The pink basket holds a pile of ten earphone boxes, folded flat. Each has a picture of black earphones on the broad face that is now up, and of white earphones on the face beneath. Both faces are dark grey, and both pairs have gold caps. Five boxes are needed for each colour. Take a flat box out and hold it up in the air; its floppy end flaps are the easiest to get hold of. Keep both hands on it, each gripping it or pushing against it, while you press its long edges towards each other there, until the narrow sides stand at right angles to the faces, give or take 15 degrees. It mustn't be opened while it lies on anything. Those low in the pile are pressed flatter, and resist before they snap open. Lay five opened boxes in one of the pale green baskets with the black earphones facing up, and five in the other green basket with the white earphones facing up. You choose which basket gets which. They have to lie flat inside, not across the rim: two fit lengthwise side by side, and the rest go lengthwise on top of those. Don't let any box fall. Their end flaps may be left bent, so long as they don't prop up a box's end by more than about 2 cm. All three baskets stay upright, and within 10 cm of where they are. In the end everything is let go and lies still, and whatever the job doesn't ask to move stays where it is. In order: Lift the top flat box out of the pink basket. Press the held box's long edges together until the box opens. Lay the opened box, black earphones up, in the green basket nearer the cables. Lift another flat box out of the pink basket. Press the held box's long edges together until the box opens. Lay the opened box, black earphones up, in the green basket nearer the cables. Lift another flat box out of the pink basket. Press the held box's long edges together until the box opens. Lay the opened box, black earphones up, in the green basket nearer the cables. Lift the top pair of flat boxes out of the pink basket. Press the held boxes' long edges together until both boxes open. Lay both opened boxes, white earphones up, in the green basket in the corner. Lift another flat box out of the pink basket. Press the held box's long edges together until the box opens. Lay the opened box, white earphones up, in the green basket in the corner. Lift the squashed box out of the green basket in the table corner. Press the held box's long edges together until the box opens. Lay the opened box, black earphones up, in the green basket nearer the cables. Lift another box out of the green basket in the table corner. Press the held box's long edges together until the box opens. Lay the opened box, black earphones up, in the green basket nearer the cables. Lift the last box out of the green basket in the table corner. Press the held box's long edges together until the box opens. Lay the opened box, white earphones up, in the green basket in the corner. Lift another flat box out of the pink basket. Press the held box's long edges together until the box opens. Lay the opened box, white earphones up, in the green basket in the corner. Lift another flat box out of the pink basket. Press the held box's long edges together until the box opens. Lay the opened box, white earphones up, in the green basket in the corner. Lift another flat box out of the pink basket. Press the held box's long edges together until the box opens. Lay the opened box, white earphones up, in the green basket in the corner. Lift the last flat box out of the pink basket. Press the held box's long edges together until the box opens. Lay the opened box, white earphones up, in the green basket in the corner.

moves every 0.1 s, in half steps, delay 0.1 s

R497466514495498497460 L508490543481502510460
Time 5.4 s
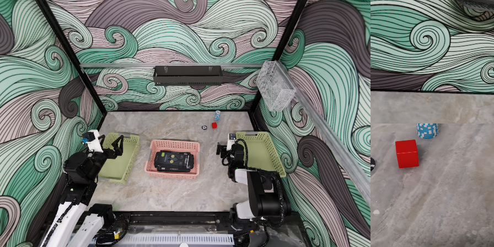C549 R556692383501539592600501499094 L414639359519505598596480482094

R492432527491494495460 L517478589461504517460
R480418565482484488460 L526480631447508526460
R469426590472476480460 L530492640444510531460
R454478596454466475466 L530532631442512534466
R444528585438462472486 L532550625442514534485
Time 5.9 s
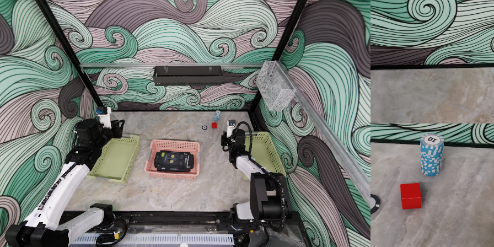C549 R554676396498542591600495504020 L419638383521534591597484483021

R440552567433458472500 L531576618442516534500
R440546556435454473500 L529598612442518534500
R440538538438452475500 L530620594440518533500
R440534526440450476500 L530630583443520533500
R437542506440450480500 L529642564444520531500
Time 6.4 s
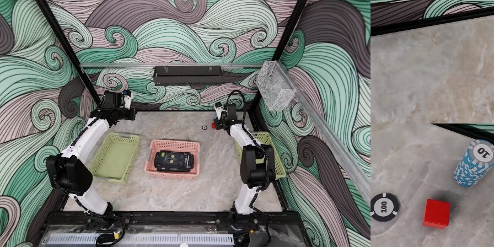C549 R544677416488569571594485531012 L427655412521568570597495477013

R436550492439448482500 L527652551445522529500
R439580473435448485500 L519662531446520527500
R443604462434450487500 L515668518447520526500
R458640452440460489500 L507668495453516522500
R470662447445470492500 L503664486458512518500
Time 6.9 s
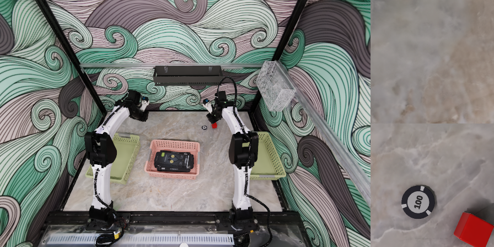C549 R534686422480588544580488559012 L433687425516589543594499466013

R481650451456482496500 L498640478468508512500
R488626468470488500500 L496616486479506509500
R488592477483492502500 L496582491490504506500
R486570488492494502500 L498564495495504504500
R487556495496494503500 L497556496
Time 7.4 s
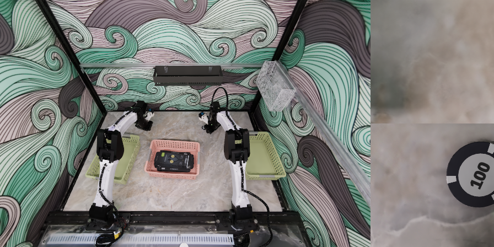C549 R533710416481596522574499567012 L433711422513595527593498464013

R486550497498494504500 L498552499
R487542495496494503500 L497542496
R486534492494496503500 L498534495495502504500
R488526493494496503500 L497526494495502504500
R486522492494496503500 L496524491495502504500
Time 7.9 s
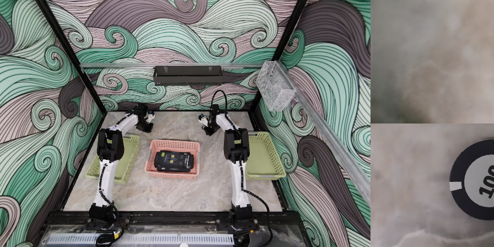C549 R533714417481595523574499567012 L433715423513595529593498463013

R486520492494496503500 L497524489493502505500
R486520492494496503500 L496524486493502505500
R488516493496496503500 L497518489494502503500
R491510495 L499514490494502503500
R492510493 L499514490494502503500
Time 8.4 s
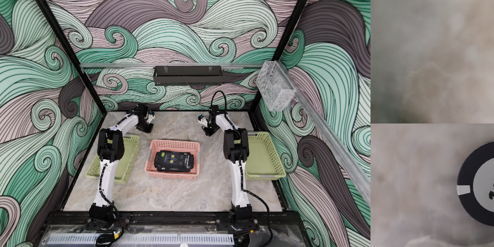C549 R532716416480596522574500568012 L433717423513595529593499463013

R494510494 L499512490495502502500
R496510495 L498512492
R497510494 L498512492
R497510494 L499512493
R497508494 L498510495
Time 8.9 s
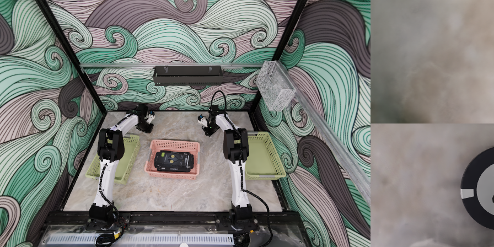C549 R532716416479595522573500568012 L433717423512595529592500462013

R498510495 L498510495
R498510495 L498510495
R498508495 L498510495
R498508495 L498510495
R498508495 L498510495
R498508495 L498510495
R498508495 L498510495
R498508495 L498510495
R498508495 L498510495
R498458495502500501540 L497456496504500500500
R499406497506500501540 L499402497513500498500
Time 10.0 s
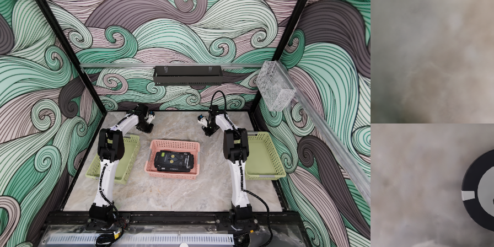C549 R531716416479595522573500568021 L433717423512595529592500462013

R498360495510500503540 L496352495520498497500
R505314503518500501532 L492302493526498494500
R486298492521494503523 L473266492533496493500
R464296471521486503508 L454248488539492492500
R430328436517474502500 L428260469535488494500
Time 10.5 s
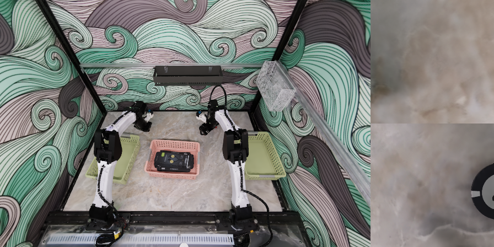C549 R527702415477595521570501571083 L431704418512596527593499462013

R408360415511464501500 L405284448528486495500
R404388397506460501500 L401312422521486495500
R408406390504458500500 L406332405516486495500
R422412381504458500500 L419342391516488495500
R426406381506458501500 L425344383519488495500
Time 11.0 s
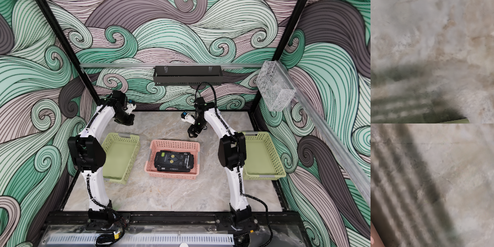C549 R505688398471595514549502587083 L412677407509594533596501473013

R434400376508456502500 L434350372519488495500
R440400373507456504500 L438356365519488495500
R449406365507456504500 L447370356518488496500
R458410360505456503500 L455382350518488496500
R483424403507470504500 L478410392517492498500
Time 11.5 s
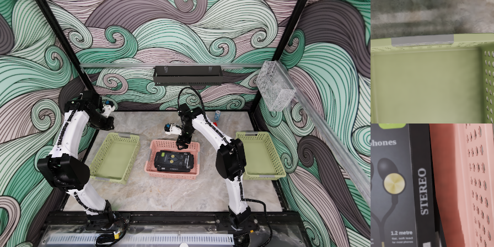C549 R487681372469595502518504598083 L397658382507594534599499484013

R504434452509486505500 L495432438519498499500
R520446488509498505500 L508452477518502501500
R528452504509504505500 L508462490516502500500
R525452505509504505500 L507458495519502499500
R523450504509504505500 L506456497521502500500
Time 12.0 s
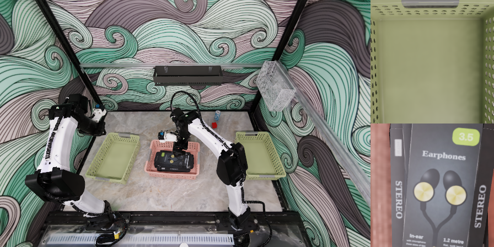C549 R482678362469595497506505600083 L394653372506594534599498487013

R520452502509504505500 L505458498520502502500
R513460501509502505500 L504462497518502501500
R504474500505502503500 L502474501513500501500
R501490503 L500490504506500501500
R499502506 L499500506
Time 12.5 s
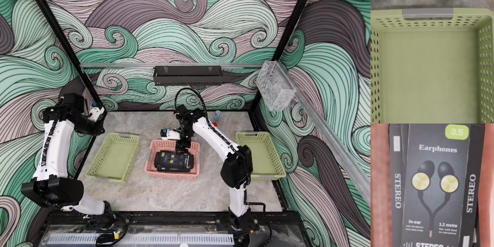C549 R485671362467594501507501600083 L395648371507591542599499486013

R499504506 L497504505
R499506506 L498504504
R498508504 L499504502
R498510504 L499504502
R499512502 L499504502
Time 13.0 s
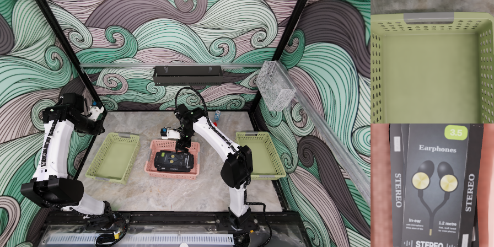C549 R485670362466594501507501600083 L395647371506590543599500486013

R499510502 L499504502
R499510502 L499504502
R499508502 L499504502
R499504502
hold
hold
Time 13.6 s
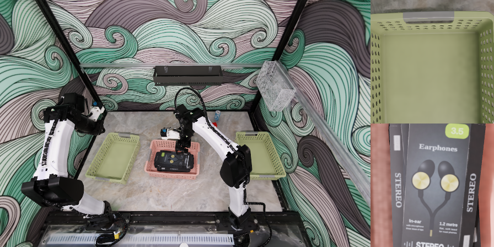C549 R485671362467594500507502600083 L395648372506591542599500486013

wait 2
R451526510503502499500
R401550518504506497500
R359574527505510496500
R340582528505512496500
R358578529505514498500
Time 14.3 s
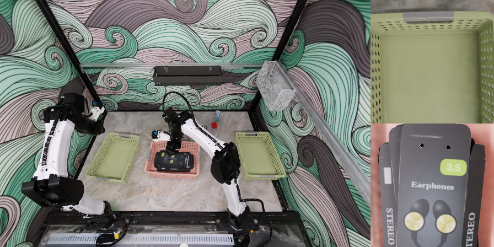C549 R471680365470595501509502600083 L395648372506591542599500486013

R378570531507516499500
R417568523506514501500
R442572518504512500500
R473564508503508499500
R484558507
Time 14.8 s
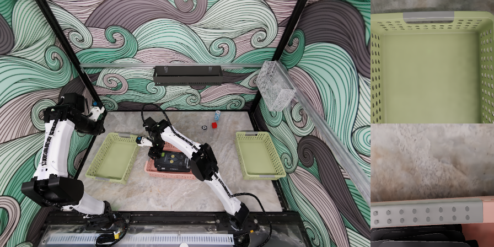C549 R451696368472596505515500599083 L395648372506591542599500486013

R494550503
R494536503
R494522503
R495516502504498505500
R496508503
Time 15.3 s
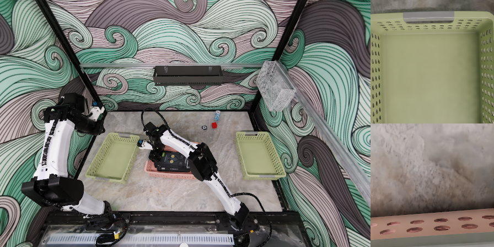C549 R451705369474596505517500599083 L395648372506591542599500486013

R496498503
R494486503504498505500
R495486502504498505500
R496486500
R497486501
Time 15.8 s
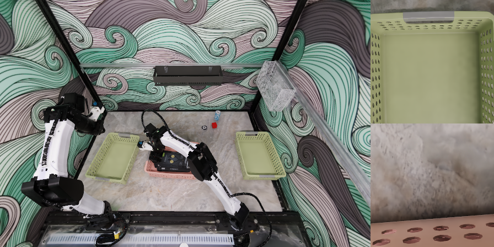C549 R451707369473596505517500599083 L395648372506591542599500486013

R498484499
R497480501
R498482499
R498486499
R498492499
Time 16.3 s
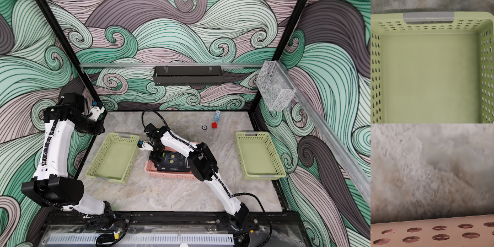C549 R450706369472596506517499599083 L395648372506591542599500486013

hold
R500504500
R500504500
R499504497
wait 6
R500506500
R500506500
R500506500
R500506500
R500506500
R500506500
R500506500
R500506500
R500506500
R500506500
R500506500
R500506500
R500506500
R500506500
R501506498
R501506498498500499462
R501506498498500499462
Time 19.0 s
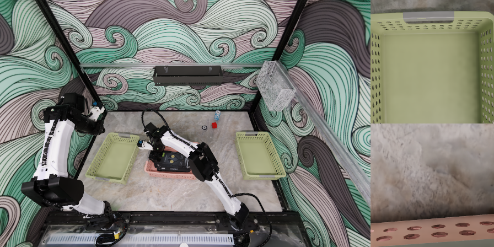C549 R450705369471596507516498599074 L395648372506591542599500486012

R501506498498500499480
R501504498498500499489
R501504498498500499489
R501504498498500499489
R501504498
R501504498
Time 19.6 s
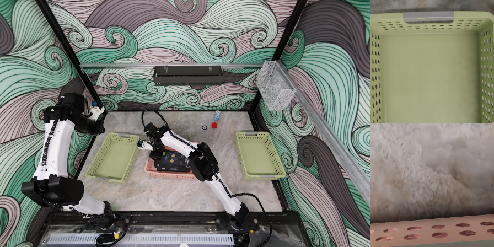C549 R450705369471596506516498599057 L395648372506591542599500486012

hold
hold
hold
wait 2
R502472501499500506504 L526502482497504510500
R502444501499500513500 L552506465494506519500
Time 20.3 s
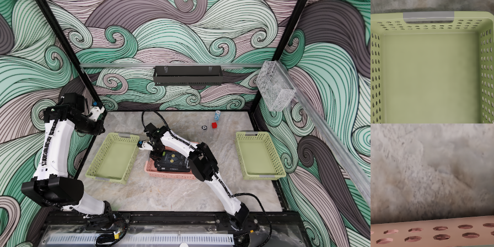C549 R450706369471596506516499599057 L395648372506591542599500486012

R507398499502500526500 L569508445494508527500
R510354499506498538500 L563508427496506532500
R520304502511500550500 L543504423502500538500
R520270509517500560500 L530504425507498541500
R527268506518500563500 L521508429512498541500
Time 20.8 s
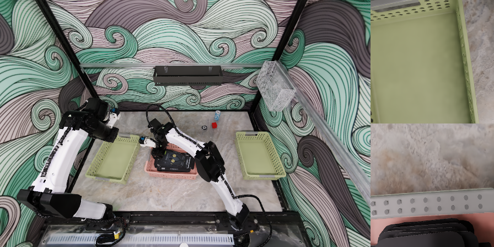C549 R453692367460591503516504599058 L412649362496591540595516474012

R538282498517498560500 L512508433516498541500
R541298493516498562500 L502504442524498539500
R542304491515496563500 L499500449530500537500
R531312494513502567500 L497494464536500534500
R519314499510508569500 L500488479542502532500
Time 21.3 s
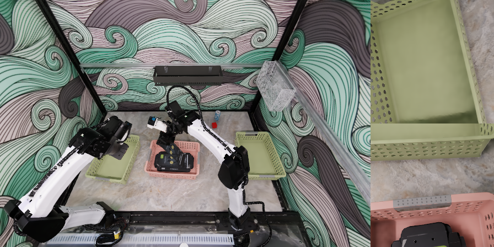C549 R462656367431572510518504598058 L420650348480584551586540467012

R502350508492524560500 L508482498546502528500
R489378519476538551500 L518476510550504525500
R483408532463550541500 L525470516553504520500
R483422539455558537500 L532464516555504517500
R485424549450564536500 L535460510556504510500
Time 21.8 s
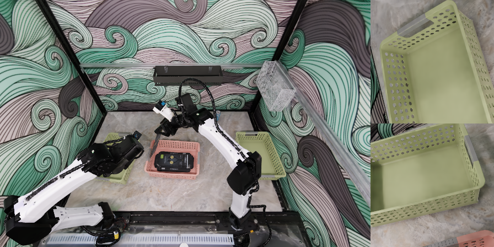C549 R462639370417554516533523591058 L428648346476565572574560470012

R483424555449568538500 L538458505557506509500
R481432556448568540500 L539458499557506504500
R481440556447568542500 L539456492558506502500
R482438557448566544500 L539454483558506498500
R487432557449566547500 L536454476557506495500
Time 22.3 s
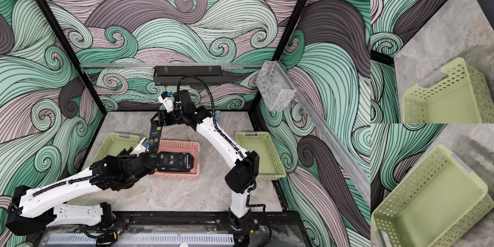C549 R459634377418549529556559558058 L440643344483541590568571481012

R491434545467550539500 L518464485544500495500
R496442532486534529500 L497472496531494494500
R498448520501520519500 L485480503521492495500
R498452515508514514500 L484490505514492499500
R499454513511510513500 L485494503509494500500
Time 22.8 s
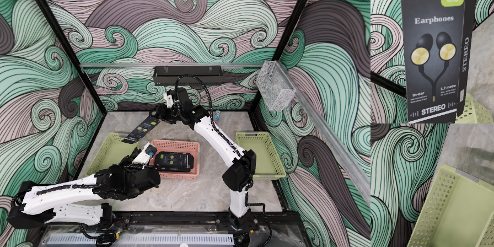C549 R458631382420547537558576529058 L446638341489524596569571491012

R499452513512508511500 L485494503508494502500
R500456512513506509500 L486496501506496501500
R501462507512504507500 L490498501
R501472503509502505500 L493500501
R501482498505500503500
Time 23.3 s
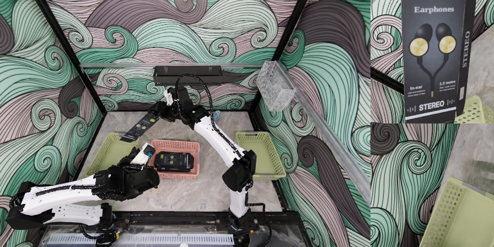C549 R458628384420542542556577529058 L444637341487520597569572495012

R503486495
R503490495
R503492495
R503492495
R503492495
R503492495
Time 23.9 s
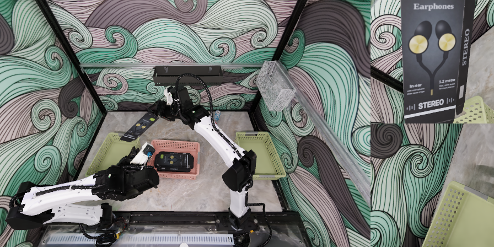C549 R457627385419541543556577530058 L444637341486519597569572496012

R503494495
R502496496
hold
R500506500
R499506502
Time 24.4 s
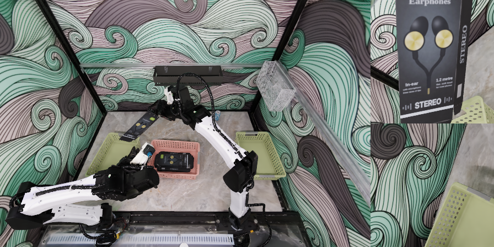C549 R458625384419540543555578531058 L444637341486519597569572496012

R499506502
R499506502
R500506500
R500506500
R500506500
R500506500
R500506500 L498504512500502500540
R500506500 L495506525500502500540
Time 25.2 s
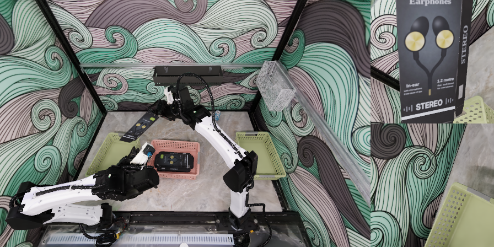C549 R458625384419540543555577531058 L443638342486519597569572496021

R500506500 L495504538500506500540
R500506500 L503496548502510496540
R500506500 L509498567504516497534
R500506500 L511496584505520498514
R500506500 L515494602508526498500
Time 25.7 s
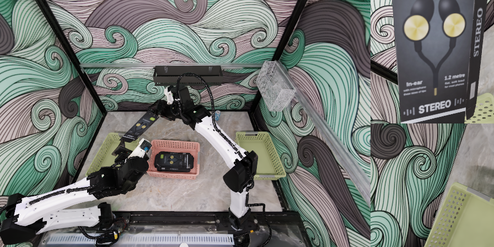C549 R458625384419540543555577531058 L437643350483520596568574497092

R500506500 L521488610510530494500
R499506502 L533484605509532491500
R500506500 L545484600505534491500
R499504502 L550488578505530491500
R499504502 L548482561509524491500
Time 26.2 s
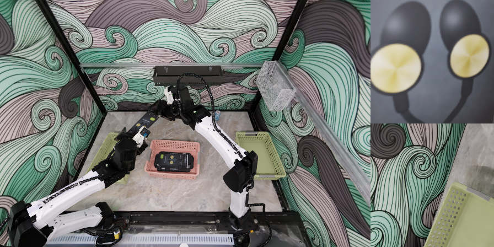C549 R458625384419540543555577531058 L434648370487524596567574491093

R499504502 L546468541520514493500
R499504502 L538462530528504495500
L525460525532496500500
L510464519535486503500
L503466515536482506500
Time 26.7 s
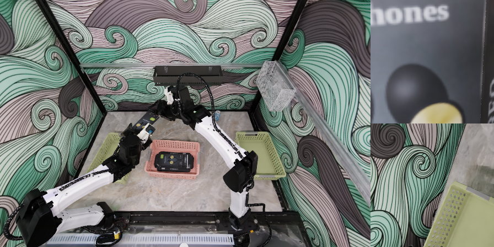C549 R458625384419540543555577531058 L438650377490518598566575493093

L498462515537478507500
L501462510530486503500
L504464505523492499500
L507466499517500498500
L510472499513502498500
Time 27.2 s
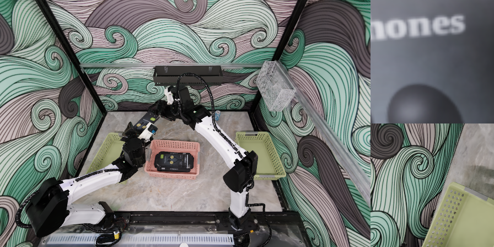C549 R458625384420541543556577531058 L436648380479503598561578511093

L512482500508502498500
L512486500506504497500
L509488500506502497500
L506492501
L506494501
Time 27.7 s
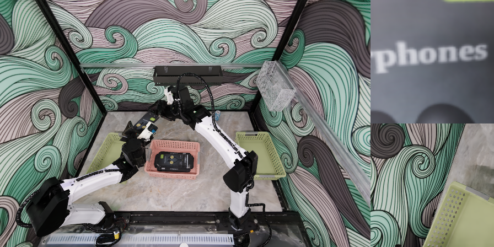C549 R458625384419541543555577531058 L437646379479500598562577513093

L504496500
hold
hold
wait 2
L495496504504496502495
L491494509507494504495
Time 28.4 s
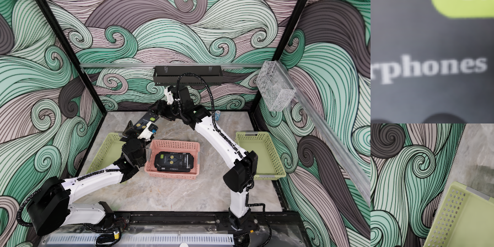C549 R458625384419540543555577531058 L438645379479499598562577514092

L485490506514488508492
L479484500518482508492
L481484494519482506492
L482484490518484505492
L484486491514488503492
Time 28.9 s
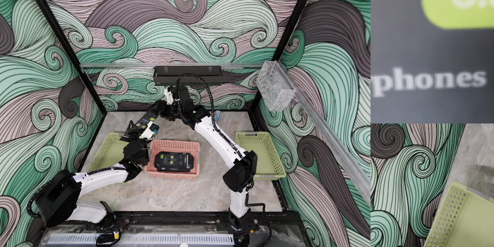C549 R458626384419541543555578531058 L437644381473490596558578524080

L489488491508492502492
L490492492504496500492
L494494494502498501492
L495498497502500501492
L495498497500500500495
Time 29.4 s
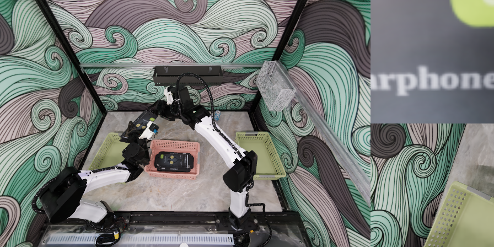C549 R458625384419540543555578531058 L436643380470486594555578530070

L496498498500500500495
L496500498500500500506
hold
R503498499500500500526 L498498499
R504496502500500500526 L498494499
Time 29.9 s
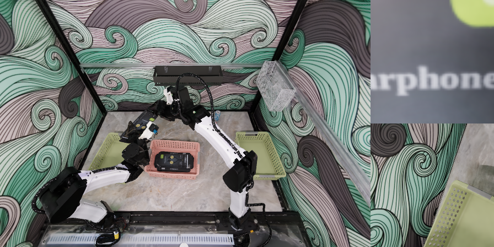C549 R457626384419540542555578531062 L435643379469485594555578530070

R523488504502500496517 L482516504496500503500
R542480503503498495500 L465538510491500504500
R546496500509492480500 L456560542477502508500
R545510497517484468500 L456564572465504510500
R529540484523472454500 L456566588453508506500
